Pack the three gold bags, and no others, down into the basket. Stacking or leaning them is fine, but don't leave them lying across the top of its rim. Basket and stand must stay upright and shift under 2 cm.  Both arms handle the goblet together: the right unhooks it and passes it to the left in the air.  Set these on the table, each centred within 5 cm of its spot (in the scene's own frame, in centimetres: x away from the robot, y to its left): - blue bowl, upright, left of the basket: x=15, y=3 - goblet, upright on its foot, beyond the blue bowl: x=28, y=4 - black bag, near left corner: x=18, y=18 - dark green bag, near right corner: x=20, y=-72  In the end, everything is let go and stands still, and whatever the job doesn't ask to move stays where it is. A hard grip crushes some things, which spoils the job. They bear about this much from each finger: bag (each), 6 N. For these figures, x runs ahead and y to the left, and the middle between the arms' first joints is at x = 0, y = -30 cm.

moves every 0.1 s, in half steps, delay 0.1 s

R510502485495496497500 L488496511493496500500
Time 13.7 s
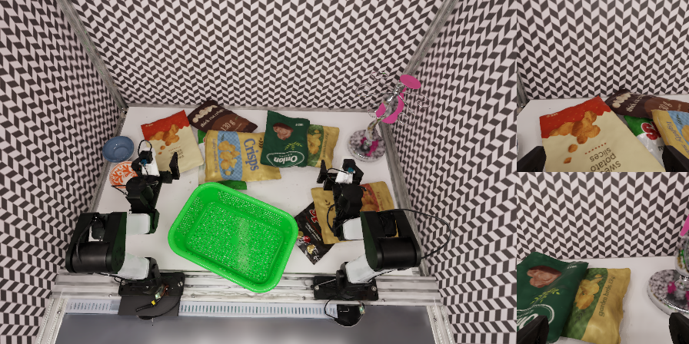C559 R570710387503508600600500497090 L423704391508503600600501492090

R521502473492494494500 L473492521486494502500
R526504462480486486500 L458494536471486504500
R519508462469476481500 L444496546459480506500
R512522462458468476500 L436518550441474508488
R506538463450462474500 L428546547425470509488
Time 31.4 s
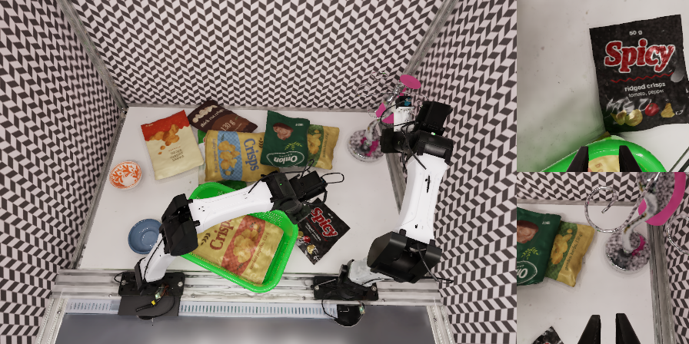C559 R600672387500573569600498502010 L537714343530593521551503414022

R615410587547500503500 L641544501511558471500
R609416586543500501491 L598552500508536474500
R602422581540498501491 L575552504508524474500
R579446572532496500500 L559524507508514474500
R562466565524494500500 L555502509508510474500
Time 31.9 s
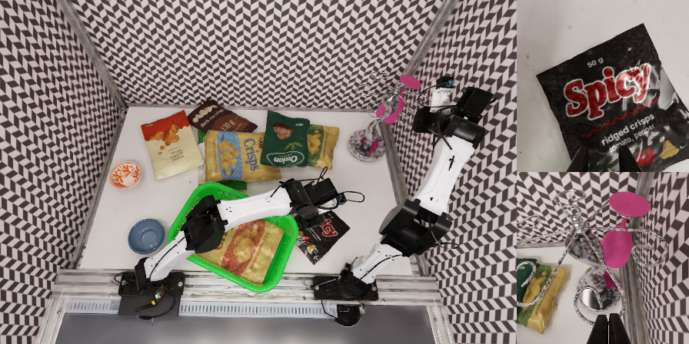C559 R624665403503559580600501496000 L551730342537592512527502404022

R546490564518494498500 L555480512508508474500
R540502565517494497500 L552476509507508476500
R530490545515494496500 L546480508506508477500
R518474527516494494500 L544480507505508479500
R506454512517494493500 L540482506505506482500
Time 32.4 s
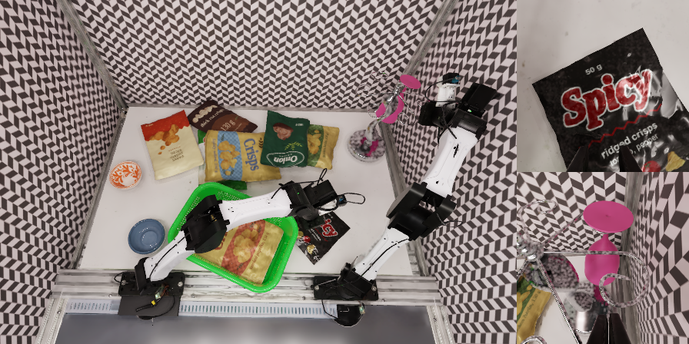C559 R632671413501558581600503496000 L553731342540591513526502403022

R505446506517496493500 L530486506505504486500
R504448505517496493500 L524490504502502490500
R504448505517496493500 L515494503503500492500
R503458502513496495500 L508498503
R503466500511498495500 L503498502
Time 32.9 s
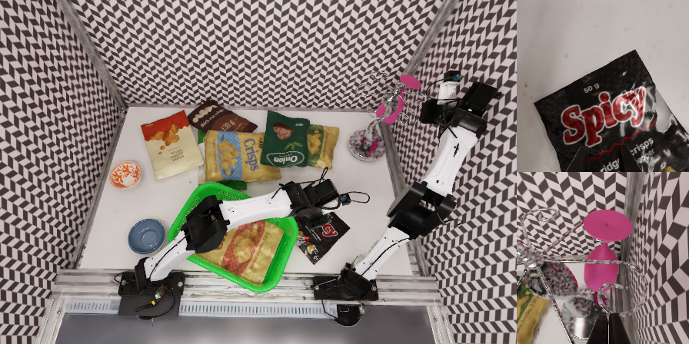C559 R633669415501555583600502498000 L557729343548587514523502403022

R501476498507498497500
R498488499 L496504499
R497494498 L494504501
R498496496 L496504499
R498496496 L496504499
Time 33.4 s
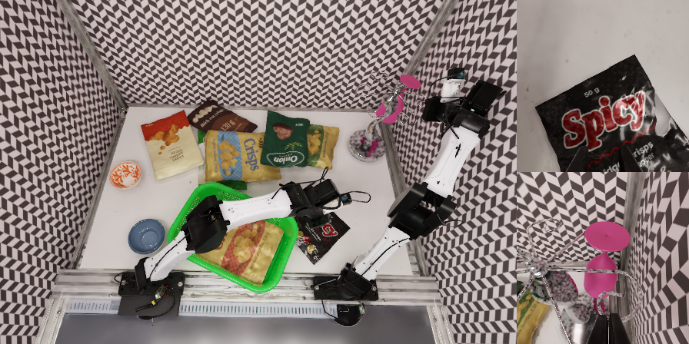C559 R633666415500552585600502499000 L558729343549586514523502403022

R498496496 L496504499
R498498496 L496504499
L496502502
hold
R500506500
R502510501
R502510501
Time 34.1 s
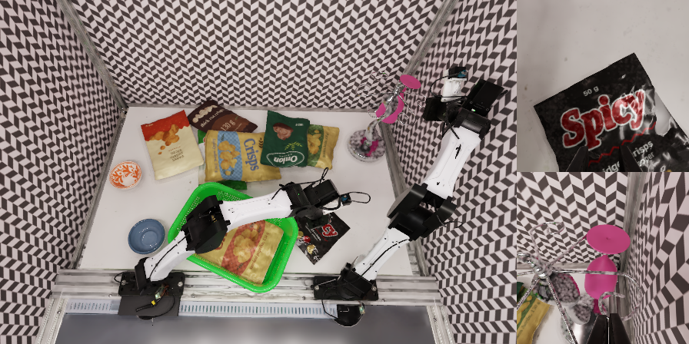C559 R633664415501551586600501499000 L558729343549586514523502403022

R502510501
R502510501 L490520498494500513500
R502510501 L481542496489502526500
R502508501 L479558495484502533500
R502508501 L475566494484502537500
R502506501 L472556491488500528500
R502506501 L477538491492502519500
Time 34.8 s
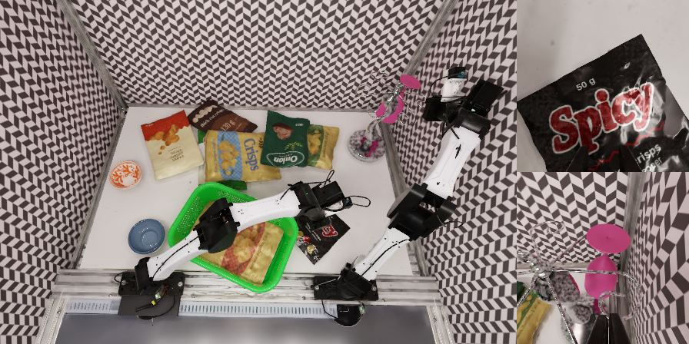C559 R633665415500551586600501499000 L557738342536593509523500403022

R502506501 L482524495495502511500
R502506501 L493520500
R502506501 L499526502
R502506501 L502530501
R502506501 L503522502
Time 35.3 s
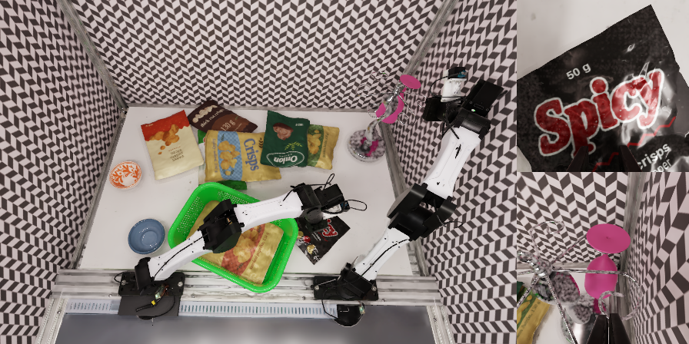C559 R633665415500551586600501499000 L555743341530595507523499403022

R502506501 L503514502
R502506501 L505506503
R502506501 L505502503
R502506501 L505502503
R502506501 L505502503
R500504500 L503502502
R500504500 L503500502
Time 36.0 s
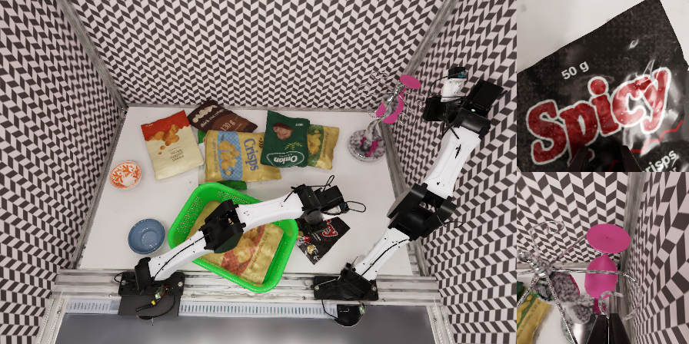C559 R633665415500551586600501499000 L555745341529595506523499403022

R500504500 L503498502
R500504500
R500504500
hold
hold
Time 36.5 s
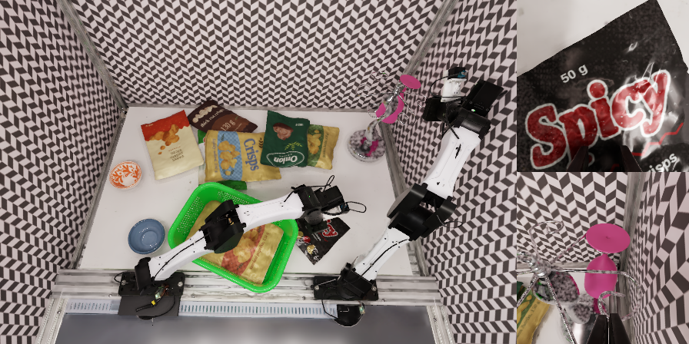C559 R633665415501551586600501499000 L556745341530595506522499402022

hold
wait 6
L500500500500498500485
L500502500500498500485
L500500500500500500492
hold
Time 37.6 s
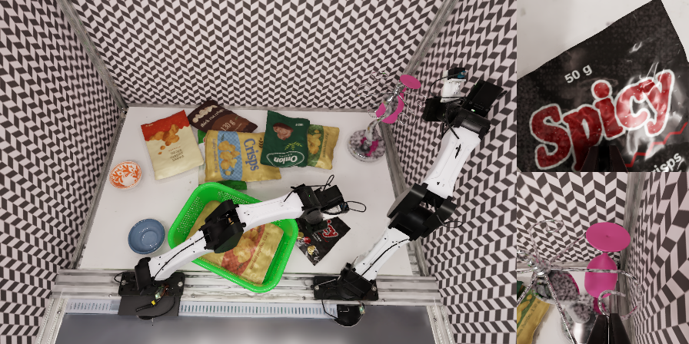C559 R633665415500552586600501499000 L556745342530595506522499402006

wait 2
L502484504500498497500
L504466508502498494500
L512434518505500486500
L519402528509500477500
L526372536512500469500
L530346541514500463500
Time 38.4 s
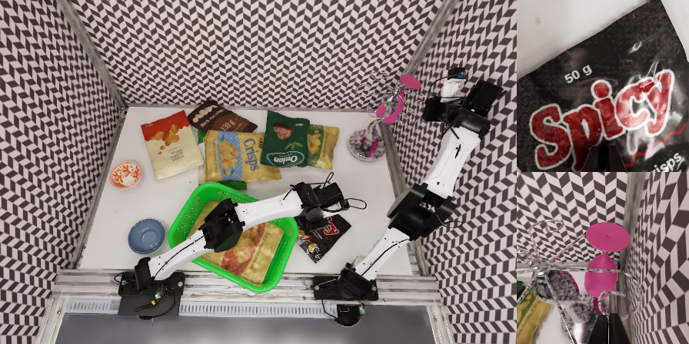C559 R633665415500552586600501499000 L556743344533594507523499403006

L538326544515502457500
L541318543518502454500
L529356528515504464500
L518398513510504475500
L512432501506504485500
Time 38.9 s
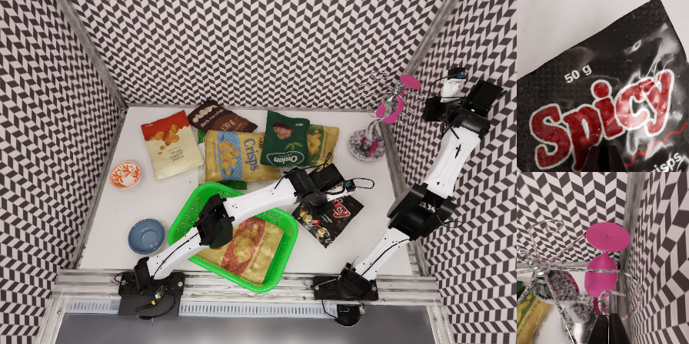C559 R633665415500552586600501499000 L561724352549586513524501403006

L508446499505504489500
L508446499505502489500
L507450497505502489500
L504458498503502492500
L502462497503502492500
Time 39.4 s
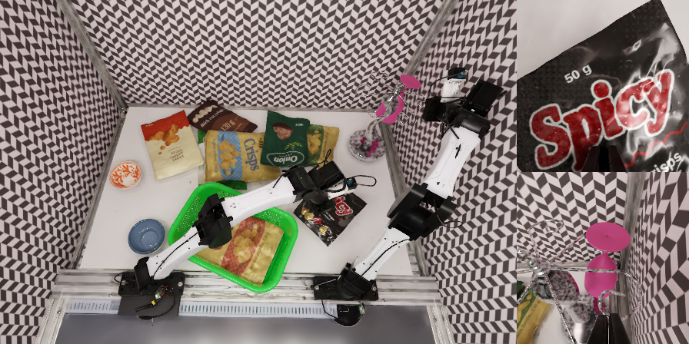C559 R633665415500552586600501499000 L562721352551585514523502403006

L502474497503502495500
L500486497
hold
L501514498
L500518500
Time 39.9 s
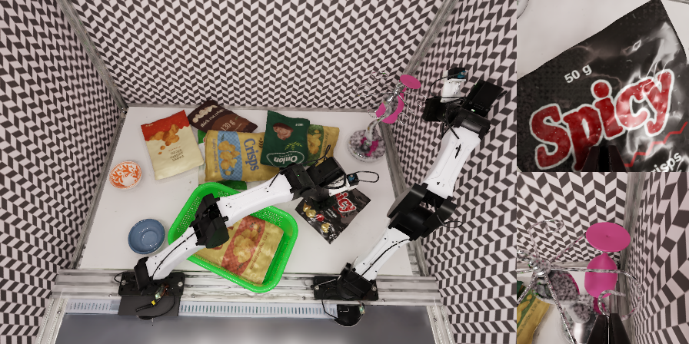C559 R633665415500552586600501499000 L562714352555582515523503403006

L500516500
L500514500
L500514500
L500512500
L500512500
L499512502
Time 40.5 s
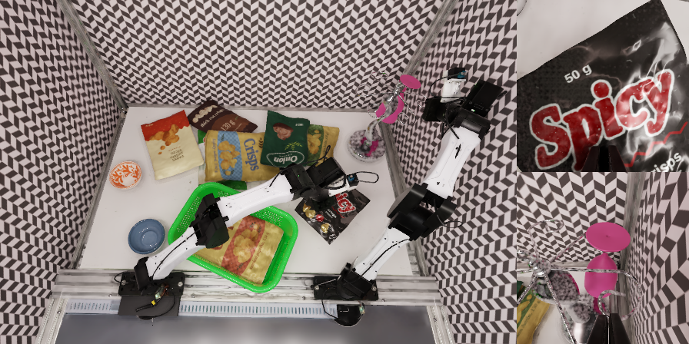C559 R633665415500552586600501499000 L562715352554583515522503403006

L500510503
L500508503
L502506501
L502506501
L502506501
L502506501
L502504501
hold
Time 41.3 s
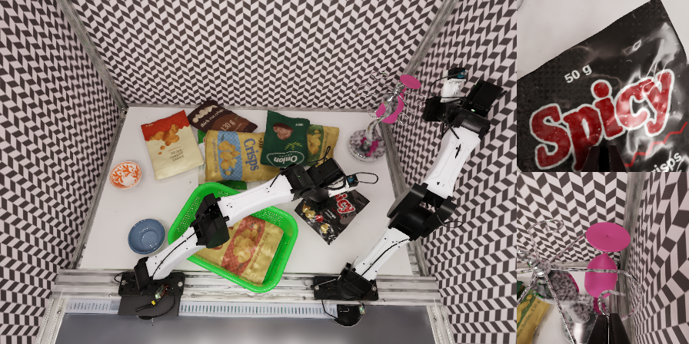C559 R633665415500552586600501499000 L562716352554583514522502403006

hold
L499496502
L497496500
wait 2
R493524495488500499500 L498474499502500494500
R489550492478498500500 L498450499504500488500
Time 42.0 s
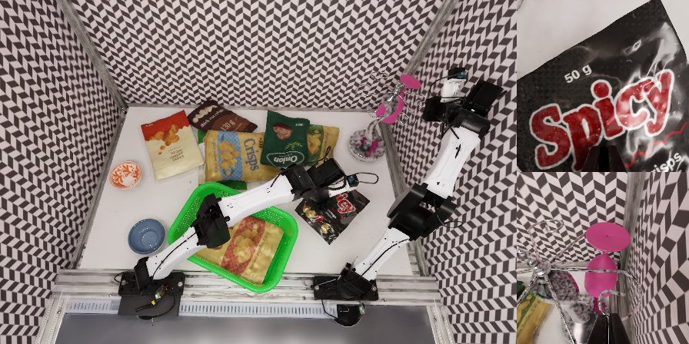C559 R633665414501552585600501499000 L563716352554583515522502403006

R487568494476498500500 L490430500504500488500
R491574496478498500500 L483402500505500486500
R488566499486498500500 L463394501503486492500
R489554502494498498500 L438400501498474499500
R491522506 L413416503496456502500
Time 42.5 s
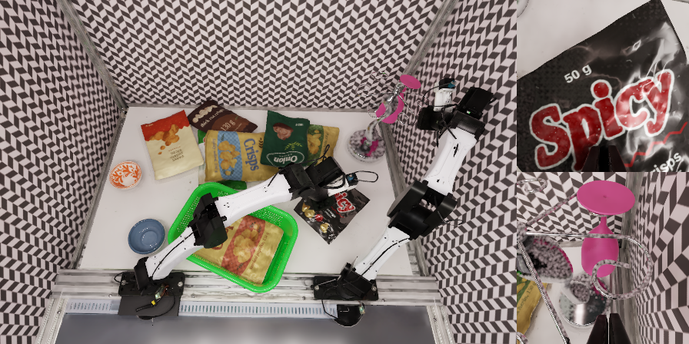C559 R633679412500563577600504498000 L561712352554582516524502403006

R494488508507496493500 L396436503493444503500
R480458501512502489500 L383456506493434503500
R466454489512508489500 L387460511497430498500
R443456477511516491500 L391462516499426494500
R431446474513522492500 L391464516500424493500
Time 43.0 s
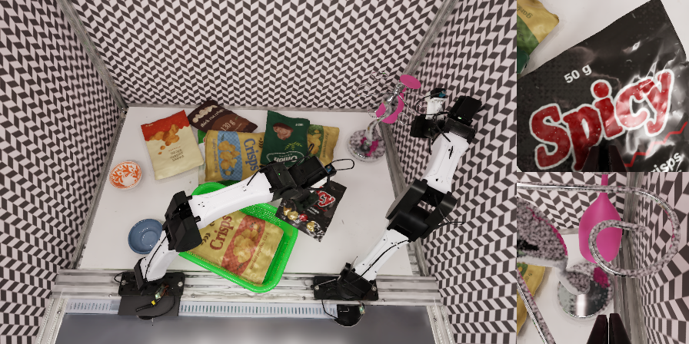C559 R630687410501567574600504495000 L541705351541587528553502415006

R425440482514526490500 L388464517501422491500
R426444490515530493500 L384468516500420493500
R430452500515532493500 L379472516502420494500
R434462503513536495500 L374478517500420497500
R438464513512538496500 L363484514499418502500
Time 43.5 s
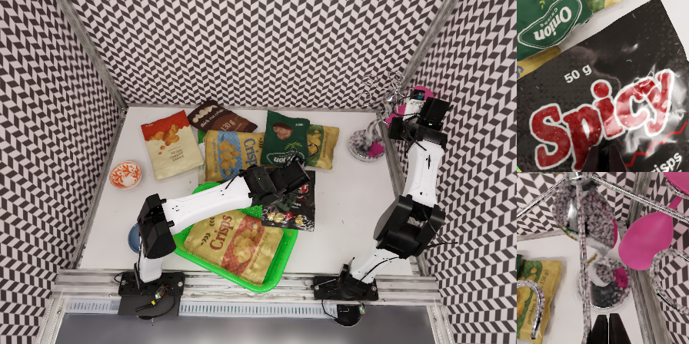C559 R613684406512566574599501484000 L522702352527587542584500445006

R440462519512538496500 L360488512499418502500
R446460528512540496500 L355490506498418503500
R450460533512540496500 L354490500498420503509
R458460546514542498500 L353490497497420505500
R464468555511542498500 L351490493498420506500
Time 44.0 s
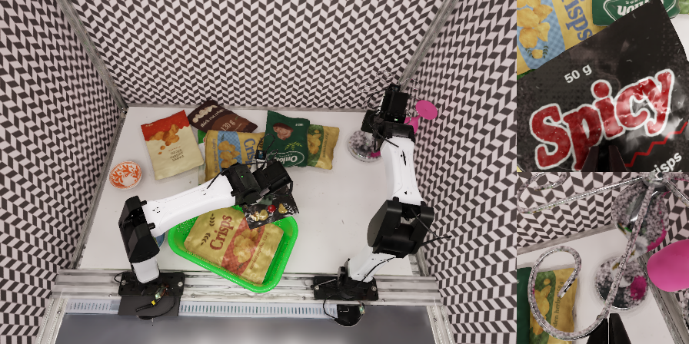C559 R597683411525565572595499468000 L502701355506588547599499488006

R472478561508542499500 L350494491497420508500
R476482562506540499500 L349494485497422508500
R487484557506538499500 L347494481496422509500
R492484550506536499500 L348492477496424509500
R499486533503530500500 L350492473497424508500
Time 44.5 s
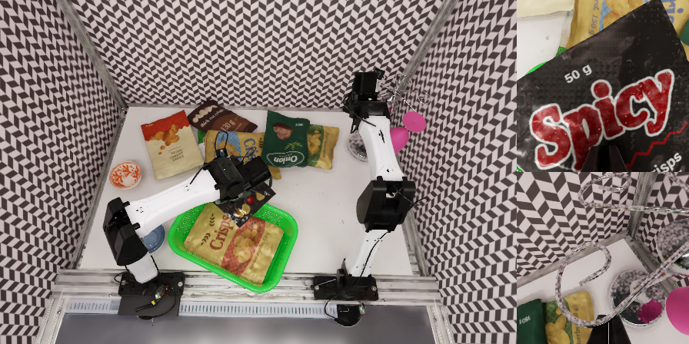C559 R590681426539563567587499451000 L480700355485589542594499534006

R500486522501526498500 L350492471498424506500
R482480495501518498500 L352494467499424504500
R463472476501512498500 L354492464498426503500
R429470458501508498500 L358494459498426503500
R407460452504506498500 L361496454495428504500
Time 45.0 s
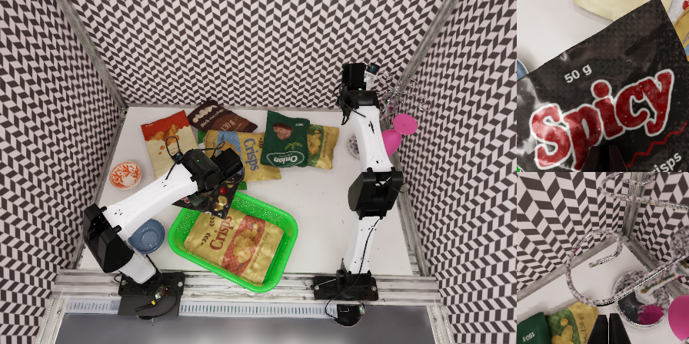C559 R588681430546563562582498442000 L458699355471590533572498569006

R391474450498490499514 L366498448494428501500
R386490450492474501506 L370500446497430498500
R394524460483458503506 L373500441500430497500
R396550474477444506500 L376500440500430497500
R396576491471432507509 L381502439497432498500
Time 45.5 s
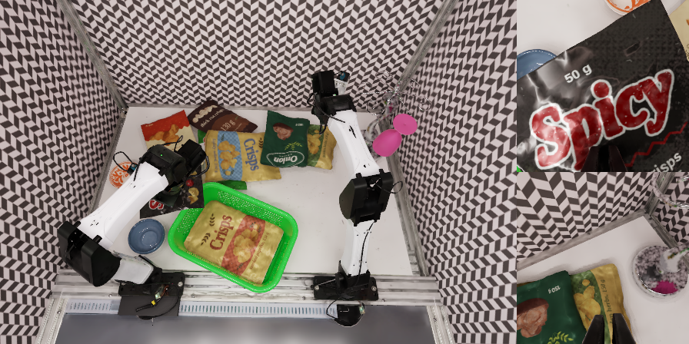C559 R564687423536571561589493456006 L432698352463591519529492595006

R394584504473426508507 L384506439492432497500
R392592515474422509510 L388510437488434496500
R389610520470418508507 L392510434486436495500
R395626522468418507506 L396514432483438493500
R399626519467420509500 L400516433481438492500
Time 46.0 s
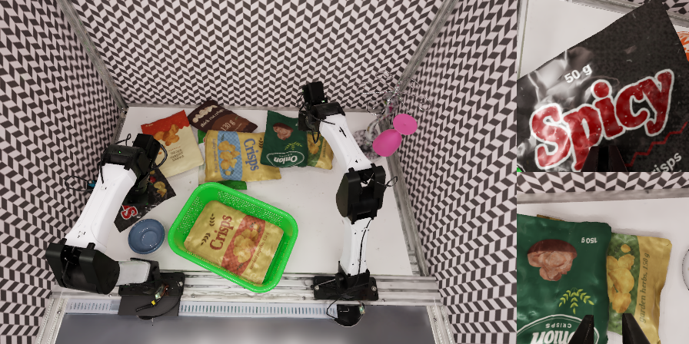C559 R549708422507585552600493498020 L407699347461592503481489598006

R417596520474428509500 L405522434479440488500
R436570521481436509500 L411528438476442486500
R459534510488456506500 L419538446481446485500
R474510499494472505500 L423542453488448486500
R486494492498486503500 L431558462494466491500
